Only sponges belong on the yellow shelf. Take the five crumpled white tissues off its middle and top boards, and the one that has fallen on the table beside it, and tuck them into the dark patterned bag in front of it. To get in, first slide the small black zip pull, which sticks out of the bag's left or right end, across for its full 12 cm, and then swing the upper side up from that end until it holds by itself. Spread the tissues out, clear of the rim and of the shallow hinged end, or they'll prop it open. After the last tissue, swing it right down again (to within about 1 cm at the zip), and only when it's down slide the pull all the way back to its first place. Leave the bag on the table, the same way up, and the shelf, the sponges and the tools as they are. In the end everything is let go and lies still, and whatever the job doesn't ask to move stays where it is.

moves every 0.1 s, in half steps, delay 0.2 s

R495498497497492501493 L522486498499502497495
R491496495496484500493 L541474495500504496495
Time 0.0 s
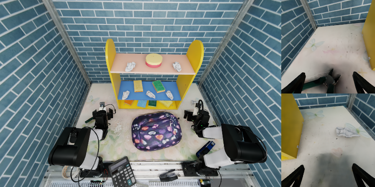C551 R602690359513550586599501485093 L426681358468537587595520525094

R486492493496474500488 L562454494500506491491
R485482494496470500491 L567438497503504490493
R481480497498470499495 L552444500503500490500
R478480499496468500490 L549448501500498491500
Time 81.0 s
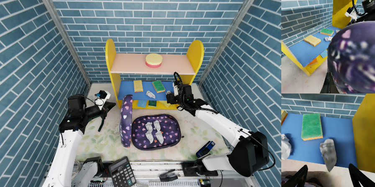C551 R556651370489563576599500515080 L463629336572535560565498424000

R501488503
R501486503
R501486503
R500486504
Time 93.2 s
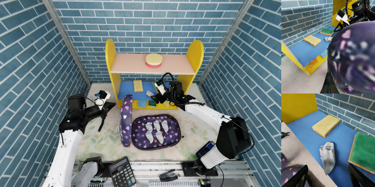C551 R525651373439553560570501571079 L463629336572535560565498424000

hold
R489520512
R475540525
R466552534
R462548538
R463524535507500504500
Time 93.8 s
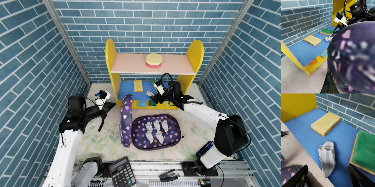C551 R524658376440556558570502571079 L463629336572535560565498424000

R463502532511500506500
R473496522509502505495
R481496510507502504495
R487496502505502503493
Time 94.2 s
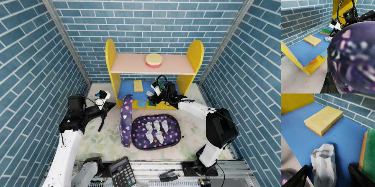C551 R520663381439554558570501572077 L463629336572535560565498424000

R490494502504502502493
R490496502504502502493
R490496502504502502493
R490496502503502504493
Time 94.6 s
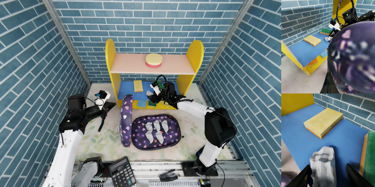C551 R519663381439554558570501572067 L463629336572535560565498424000

R495498502501502503493
R500502500500502500493
R503504499498502499493
R501506498498500499493
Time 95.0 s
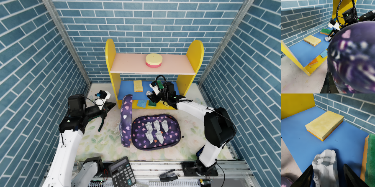C551 R518662381439552560570501571056 L463629336572535560565498424000

R501504498498500499493
R501504498498500499493
R501504498498500499493
R501504498498500499493
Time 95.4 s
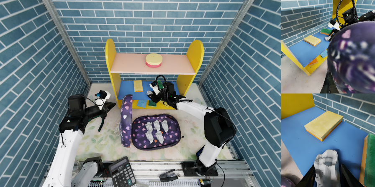C551 R518662381439552560571501571046 L463629336572535560565498424000

R501504498498500499493
R501504498498500499493
R501504498498500499493
R501504498500500500495
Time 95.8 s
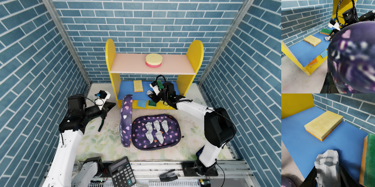C551 R518662381439552560571501571040 L463629336572535560565498424000

R501504498500500500495
R504486493498500499506
R508468489
R513450484
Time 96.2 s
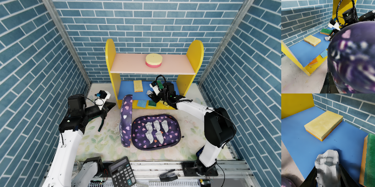C551 R518662381439552560571501571040 L463629336572535560565498424000

R517432482
R515432485
R512436490505500503500
R509446496507500504500
